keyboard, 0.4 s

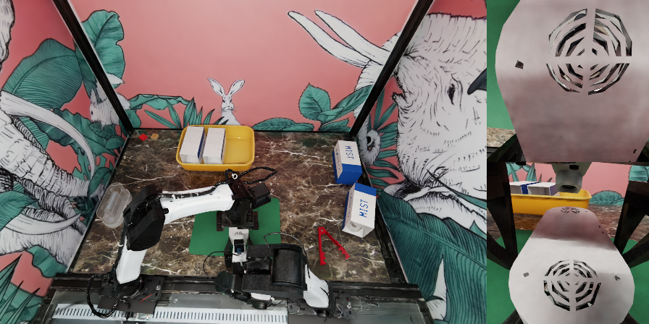R -17 836 285, -7 16 99, 100 -1 7, 61. L -23 802 315, -3 100 0, 100 3 5, 94. Camera 878, 0 80 60, 100 0 0

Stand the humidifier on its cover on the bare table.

R> a2 r15 j1 x41 L> d9 r47 w9 i1 e2 l8
